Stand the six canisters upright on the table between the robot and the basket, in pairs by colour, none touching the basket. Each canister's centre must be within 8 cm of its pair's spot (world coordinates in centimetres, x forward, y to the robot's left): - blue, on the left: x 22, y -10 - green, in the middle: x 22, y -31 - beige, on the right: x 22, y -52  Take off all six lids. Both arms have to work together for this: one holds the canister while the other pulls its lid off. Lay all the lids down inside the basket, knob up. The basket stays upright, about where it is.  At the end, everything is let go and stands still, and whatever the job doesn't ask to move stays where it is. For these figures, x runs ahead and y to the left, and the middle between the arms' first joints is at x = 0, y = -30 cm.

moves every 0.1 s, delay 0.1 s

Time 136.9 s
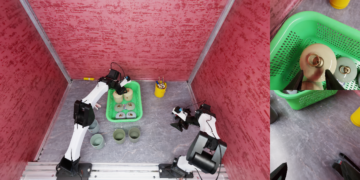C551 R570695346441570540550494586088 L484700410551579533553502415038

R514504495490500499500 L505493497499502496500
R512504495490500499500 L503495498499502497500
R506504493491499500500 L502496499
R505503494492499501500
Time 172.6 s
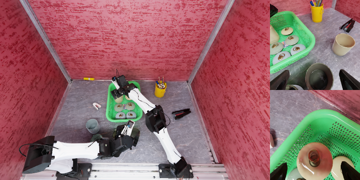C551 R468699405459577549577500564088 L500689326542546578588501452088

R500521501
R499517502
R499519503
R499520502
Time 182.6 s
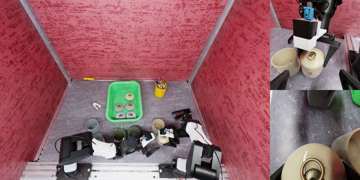C551 R550711319439579504501495600081 L536695311592522534535500406088

R493502484494500504490
R495502486494500503490
R497502487494499502490
R498502487494499501490
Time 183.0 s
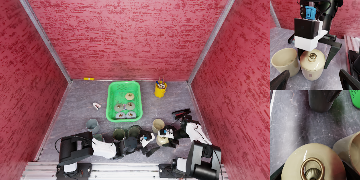C551 R549712318437577504501496600081 L536695311592522534535500406088

R498502488494499501490
R498502488494500501490
R498502488494500501490
R498502488494500501514
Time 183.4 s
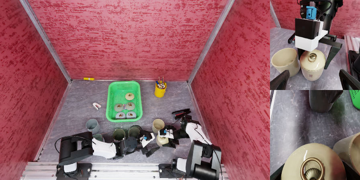C551 R549711318436577504501495600081 L536695311592522534535500406088

R498502488494500500508
R498502488494500500507
R499500492495500500500
R500499493496500500500
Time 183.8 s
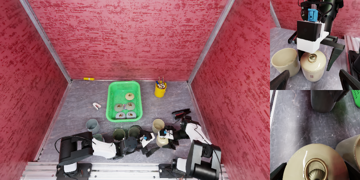C551 R549712317436577503501497600088 L536695311592522534535500406088

R500499494496500500500
R500493495
R500488498
R501478501
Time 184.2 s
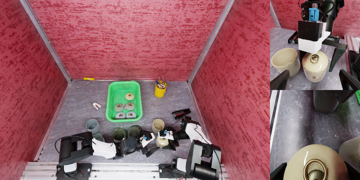C551 R548712315435576499501501600088 L536695311592522534535500406088

R501469505
R500472511503500499500 L503508502499500502500
R498479514503500499500 L506516504
R498489512 L511526508499500504500
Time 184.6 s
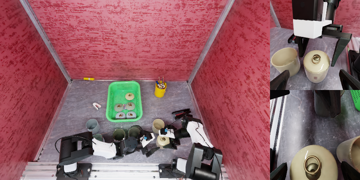C551 R548705315436576498500503600088 L536696311591523534535500406088

R499494509 L514532511498500504500
R500496508 L518529512
R501496509503501500500 L520524511499501500500
R501496509503501500500 L517512507
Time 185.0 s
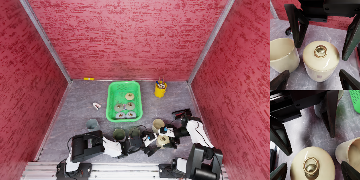C551 R548704315436576497500504600088 L540709315589531535536500407088

R501496509504501500500 L518504505501502496500
R501496509504501500500 L518499506502502494500
R500497507503501500500 L519499507502501493500
R500498506 L516501508502500494500
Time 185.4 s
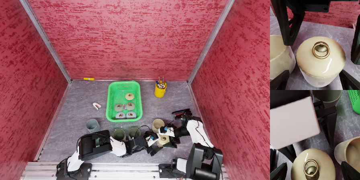C551 R548703316436577498500503600088 L545714316589530533535500406088

R500499505 L510498507502500495500
R499499504 L509496507502499495500
R499499503 L508495507502499495500
R499499502 L509496508502499495500
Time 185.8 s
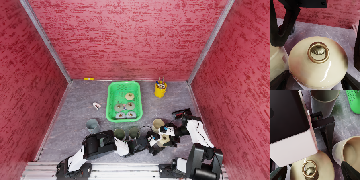C551 R548703317436577499501502600088 L549716317590528532534499406088

L509497508502499495500
L508497508502499495500
L506497507502499496500
L504496506502499496500
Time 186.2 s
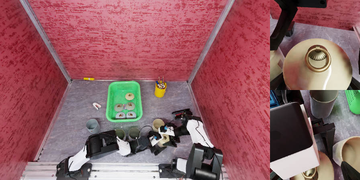C551 R548703318436577500501501600088 L551717318591526532533499406088

L502495505502499497500
L501495505502499497500
L501495505502499497500
L501495505502499497500
L501495505502499497500
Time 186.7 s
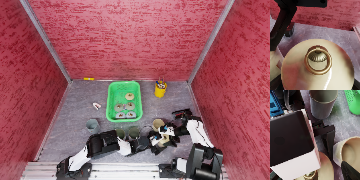C551 R548703318436577500501501600088 L552717318591525532533499406088

L500495505502499498500
L500495504
L500496503
L500496502
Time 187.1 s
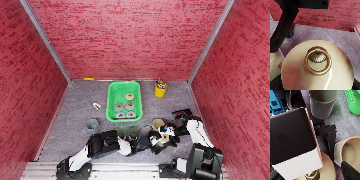C551 R548703318436577500501501600088 L552717319591524533534500406088

L500497501
L500498500
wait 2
R502500499
R504500498
R504500498
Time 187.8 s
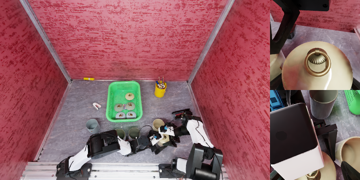C551 R548703318436577500501501600088 L552716319591523533534500406088

R503500497
R502500497
R502500497
R502500497
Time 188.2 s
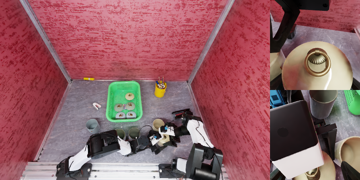C551 R548703318436577501500500600088 L552716319591523533534500406088

R502500497
R501501497
R501501497
R501501498
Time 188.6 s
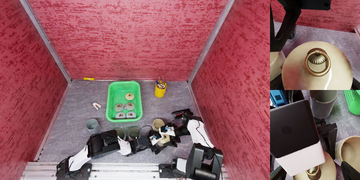C551 R549703318435576500501500600088 L552716319591523533534500406088

R501501498
hold
hold
hold
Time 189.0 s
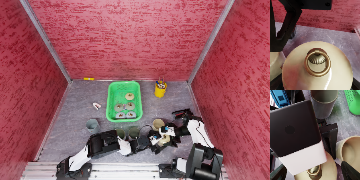C551 R549703317435576500501501600088 L552716319591523533534500406088

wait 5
R500501500500500499460 L500499500500500500460
R500501500500500500460 L500499500500500500460
R500501500500500500460 L500499500499500500460
R500501500500500500467 L500499500499500499460
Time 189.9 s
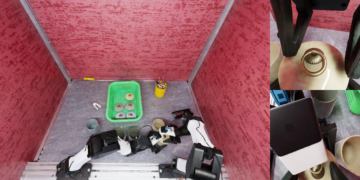C551 R549703317436577500501501600044 L552716319591523534535500406081

R500501500500500500476 L500499499500500500460
R499501498499500500491 L500499500
R499501498499500500492
R499501499499500500492
R500494499
R500487499
R504478499499502500490
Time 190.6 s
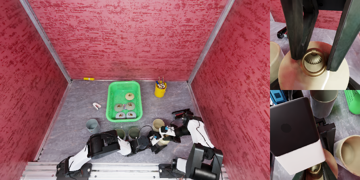C551 R549703318436577500501500600024 L552716319591523533534500406081

R506471499500504500490
R507470500500506501490 L499502502
R510475500501508500490 L497508501
R512480501502509500490 L494515502498499504490
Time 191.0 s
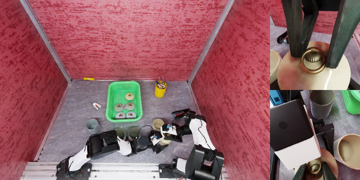C551 R550698317435576501504503600024 L554711318593518533533500406081

R514484502503509499490 L493519503498499505490
R513488503503507498490 L495513503499499503490
R508491502502505499490 L500502502
R507491502502505500490
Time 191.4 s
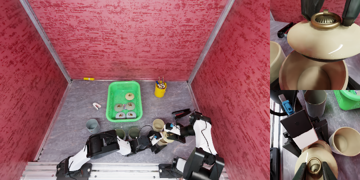C551 R554695317436577507514503599024 L552716319591525534535500406081

R508491503503506500490 L502500499
R509491503503506500490 L502499499
R506491503504504499490 L502499499
R502492503503501499490
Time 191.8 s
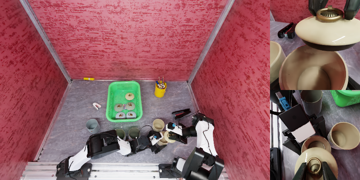C551 R557694317437577510521504598024 L552716319591524534535500406081

R500492503504500499490
R500493504503500500490
R501493504503500500490
R500494504503500500490
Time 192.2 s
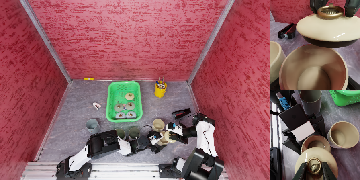C551 R557694317437577511521503598024 L552716319591523534535500406081

R500495503
R499496502
R499497501
R499498502
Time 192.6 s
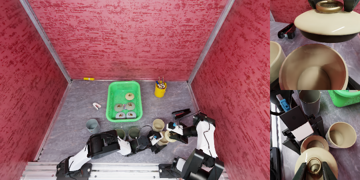C551 R558692317438577512521502598024 L552716319591523534535500406081

hold
hold
hold
L501499500500500500514
L500499500500500500508
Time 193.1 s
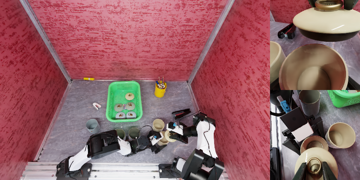C551 R558692318437577513521501598024 L552716319591523534535500406081

L500499500500500500508
L499503499
L497506499
L497507499
